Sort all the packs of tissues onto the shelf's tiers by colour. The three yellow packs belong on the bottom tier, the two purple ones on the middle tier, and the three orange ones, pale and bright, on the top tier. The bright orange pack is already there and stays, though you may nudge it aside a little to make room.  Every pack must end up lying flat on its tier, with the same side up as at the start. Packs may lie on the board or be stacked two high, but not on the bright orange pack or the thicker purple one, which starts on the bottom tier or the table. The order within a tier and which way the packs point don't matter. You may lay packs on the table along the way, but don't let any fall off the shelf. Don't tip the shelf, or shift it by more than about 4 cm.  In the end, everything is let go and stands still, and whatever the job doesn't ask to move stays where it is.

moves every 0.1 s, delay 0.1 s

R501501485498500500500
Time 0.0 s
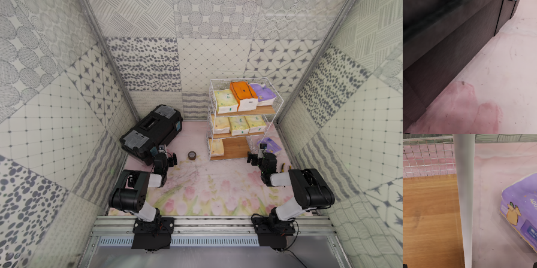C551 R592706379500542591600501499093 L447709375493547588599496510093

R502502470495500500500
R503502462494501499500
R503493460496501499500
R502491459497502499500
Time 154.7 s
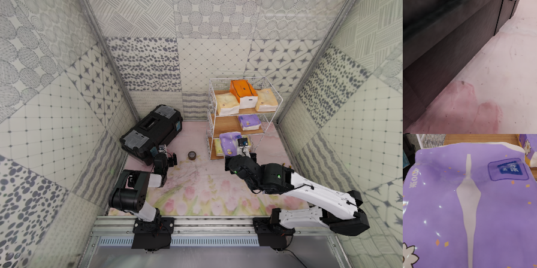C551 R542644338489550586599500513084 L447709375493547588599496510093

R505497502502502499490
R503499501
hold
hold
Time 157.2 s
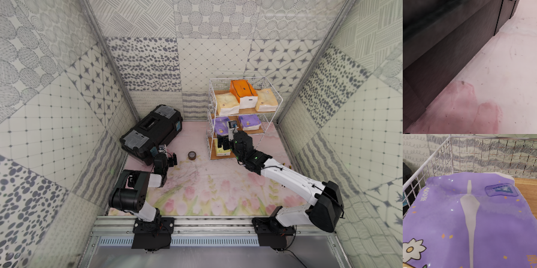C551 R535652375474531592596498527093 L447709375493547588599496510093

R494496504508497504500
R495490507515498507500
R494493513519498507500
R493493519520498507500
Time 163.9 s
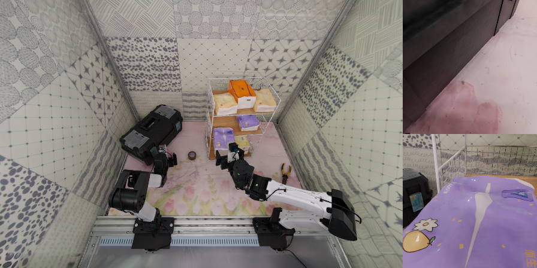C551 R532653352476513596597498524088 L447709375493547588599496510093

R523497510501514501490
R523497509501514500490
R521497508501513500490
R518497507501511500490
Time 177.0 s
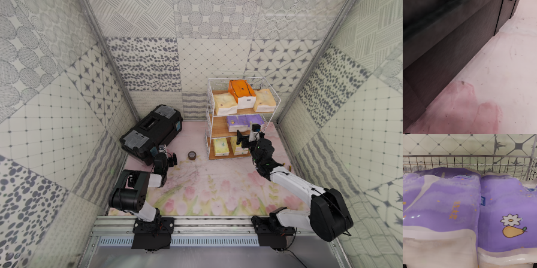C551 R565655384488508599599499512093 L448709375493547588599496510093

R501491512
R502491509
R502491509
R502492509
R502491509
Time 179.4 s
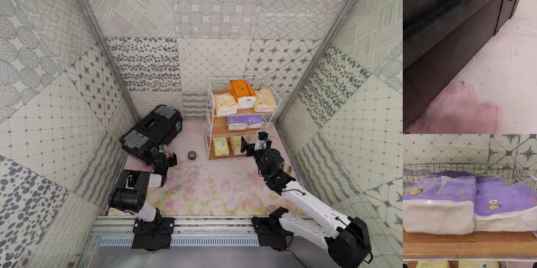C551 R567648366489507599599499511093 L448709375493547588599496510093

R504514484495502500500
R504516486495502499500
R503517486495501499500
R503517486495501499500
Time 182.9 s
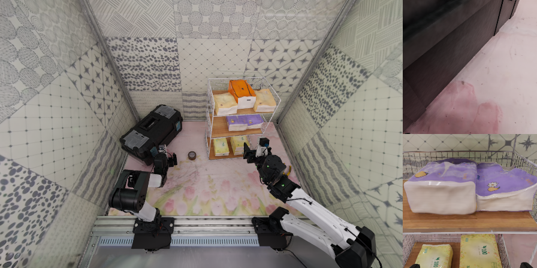C551 R567652359489512599599498511064 L448709375493547588599496510093

R499490507498481479460
R499483507500480479462
R497484506501479480482
R501487508500483482500
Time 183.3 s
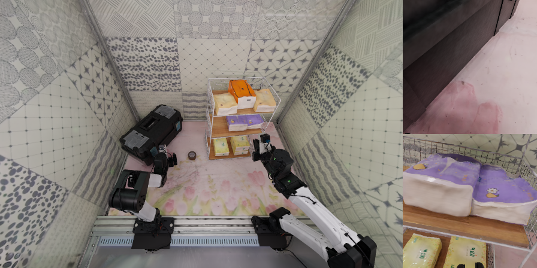C551 R571649362480516597596481523007 L448709375493547588599496510093

R506487510500487484500
R502490507506487467500
R497492503513485449500
R492497500518483434500
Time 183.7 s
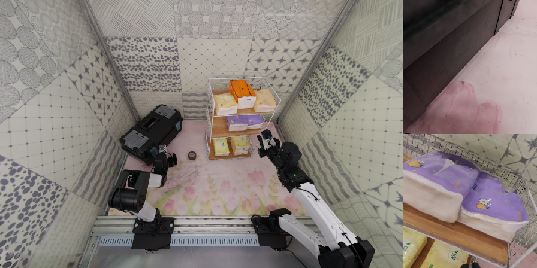C551 R575646365475519595586460531004 L448709375493547588599496510093

R494497500521483426500
R495496500523483423500
R496496501524483421500
R493492513519484442500
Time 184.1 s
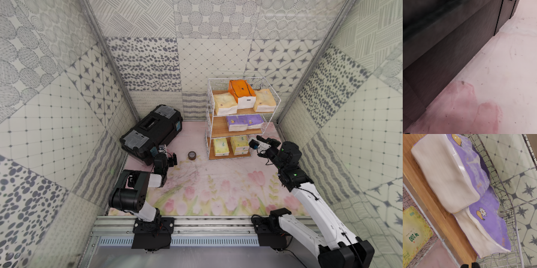C551 R575647365473519594536411528004 L448709375493547588599496510093

R489489526512484463500
R488486537506487481500
R490483540504489490500
R491481538504490495500
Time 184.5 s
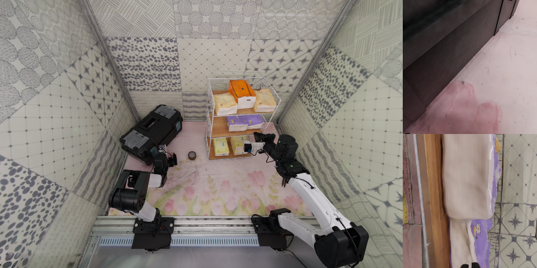C551 R573648373468524592496403524004 L448709375493547588599496510093

R491482537504491497500
R491486536503492499500
R491489535502493499500
R492491534501493499500
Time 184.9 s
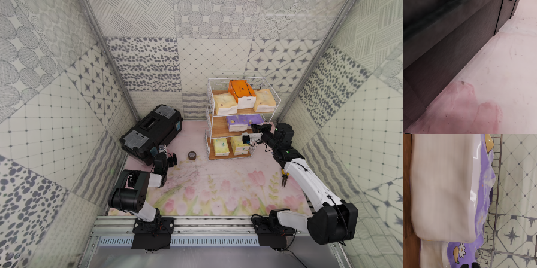C551 R571646385463525589492403523004 L448709375493547588599496510093

R493492532502494499500
R494493523502495500500
R495496519502496500500
R496495518502496500500
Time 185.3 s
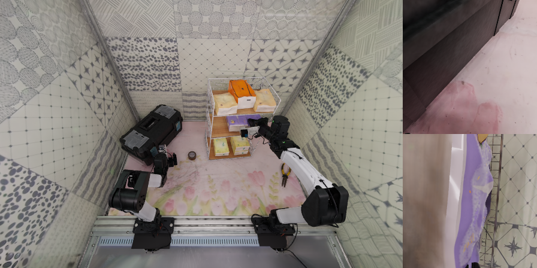C551 R569646393459526588490403524004 L448709375493547588599496510093

R497494519502497500500
R497495517502497500500
R498498511
R498500507
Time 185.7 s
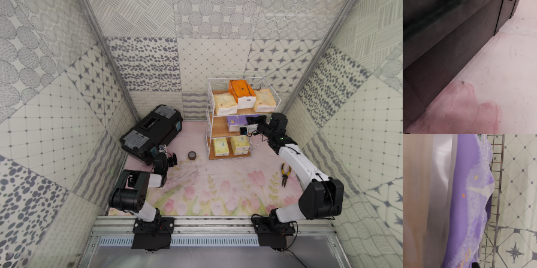C551 R568647398458526587490403524004 L448709375493547588599496510093

R499502505
R499506505
R499510505
R499513504
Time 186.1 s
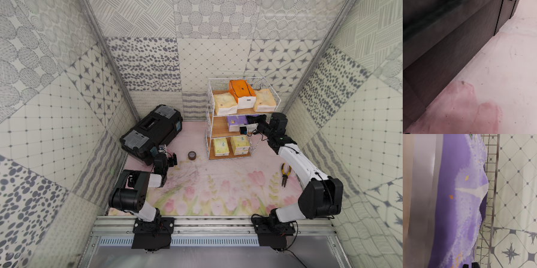C551 R568646398457523587490403521004 L448709375493547588599496510093

R499512504
R499510504
R499509503
R499509503
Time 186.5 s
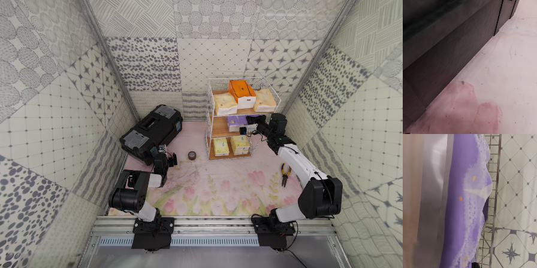C551 R568646398457523587490403521004 L448709375493547588599496510093

R499510503
R500509503
R500506502
R500505500
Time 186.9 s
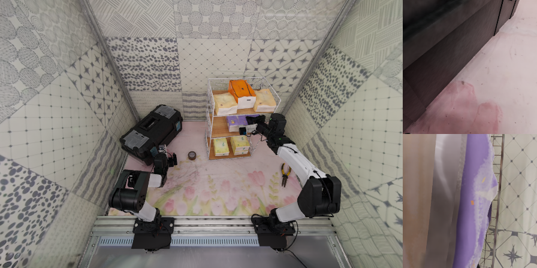C551 R568647399456523587490403521004 L448709375493547588599496510093

R500505500
R501504500
R501504500
R501504500
R500504500
R500503499
R500503499
R500503499
R500503500
R500503500
R500502500
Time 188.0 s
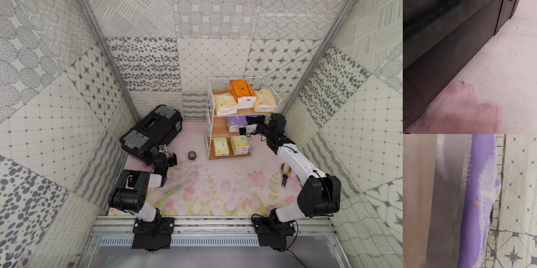C551 R568648399456523587489403521004 L448709375493547588599496510093

R500502500
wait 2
R494501501499502500500
R487501502499503500500
R482501502499503500500
R475500501
R471500501
R470500502
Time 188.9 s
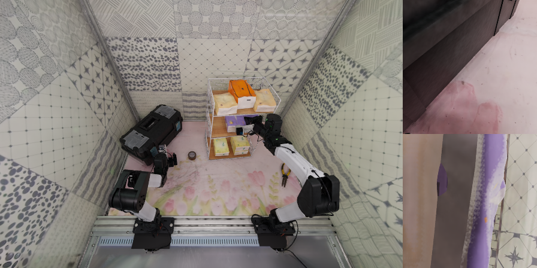C551 R564649399459524588489403521004 L448709375493547588599496510093

R470500502
R471500501
R471500501
R473500500
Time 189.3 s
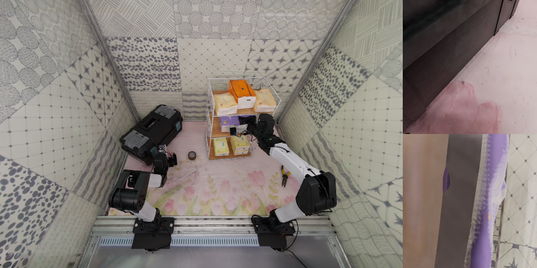C551 R556649400459524588489403521004 L448709375493547588599496510093

R476500500
R483500500
R485500500499498501500
R485500500
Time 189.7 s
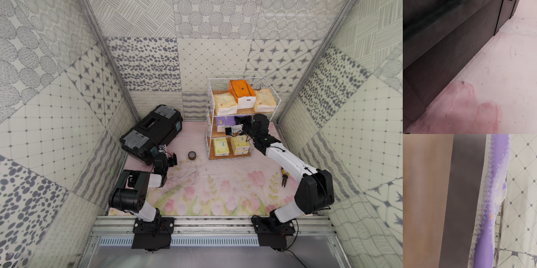C551 R551649400460524588489403521004 L448709375493547588599496510093

R483500500499497501500
R481500499499497501500
R480500499499497501500
R481500499499497501500
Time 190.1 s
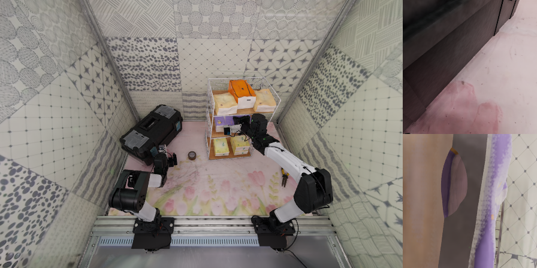C551 R549649400460524588488403521004 L448709375493547588599496510093

R484500499499497501500
R488500499
R490500499
R490500499
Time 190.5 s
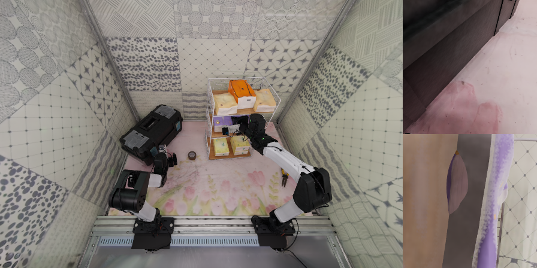C551 R547649400459524588488403521004 L448709375493547588599496510093

R490500499
R491500499
R492500499
R494500498
R496500499
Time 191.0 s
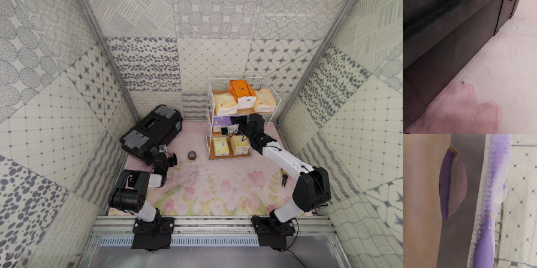C551 R546649400458524587488403521004 L448709375493547588599496510093

R498500499
hold
hold
hold
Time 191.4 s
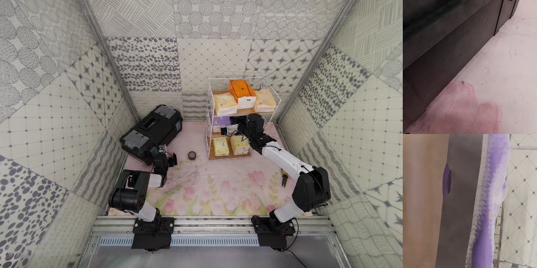C551 R545649400457525587489403522004 L448709375493547588599496510093

R504499499
R509498500499499500500
R516496497500500500500
R521495495500501500500
R525493482501504500500
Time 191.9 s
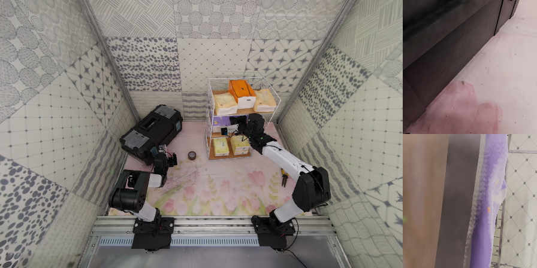C551 R544649399455525586489403522004 L448709375493547588599496510093

R529491471502506500500
R532491460503509500500
R533490458503511500500
R527490472503510500500
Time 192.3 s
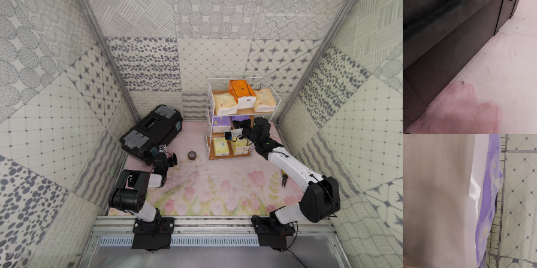C551 R549649390455525586489403523004 L448709375493547588599496510093

R527490473505512500500
R525491470506513500500
R525490467507513501500
R526478464511514502500
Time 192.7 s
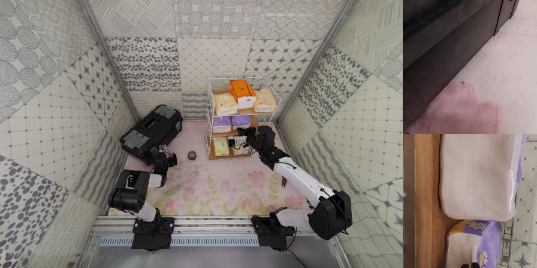C551 R554653380462530587489405528004 L448709375493547588599496510093

R525472465513514503500
R524475466512513502500
R522477477511512502500
R520479482510511502540
